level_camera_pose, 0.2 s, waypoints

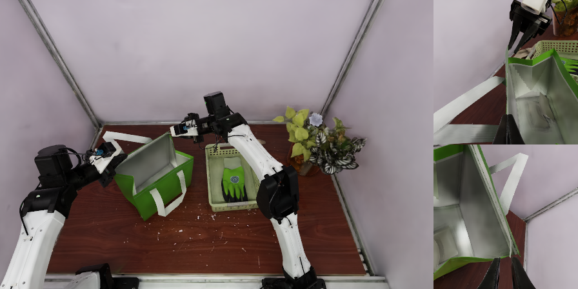R -150 605 546, -93 37 6, -20 -62 76, 12. L -295 575 422, 58 34 74, 63 39 -67, 0. Camera 885, -1 77 63, 100 1 0
R463651386407537506480438576012 L426644355558534574563539433000

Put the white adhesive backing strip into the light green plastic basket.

R461651385407538506480439576011
